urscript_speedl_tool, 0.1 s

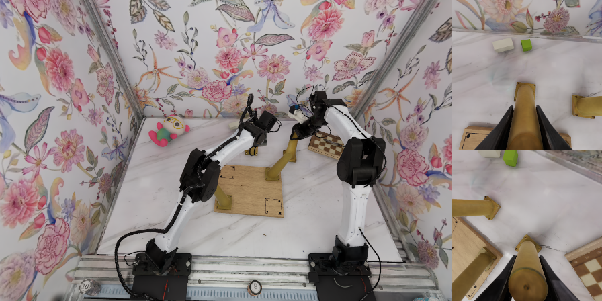R 302 742 647, -33 92 24, 85 18 50, 35. L 111 741 634, 4 77 63, 100 -6 1, 34. Camera 858, -1 79 61, 100 1 0

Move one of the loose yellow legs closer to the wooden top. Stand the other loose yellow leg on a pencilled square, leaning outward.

speedl(in_tool([-0.003, 0.002, 0.010, 0.03, -0.08, 0.03]), a=5) # right
rq_move(181) # right
speedl(in_tool([0.000, 0.000, 0.000, 0.00, 0.00, 0.00]), a=5) # left
rq_move(182) # left
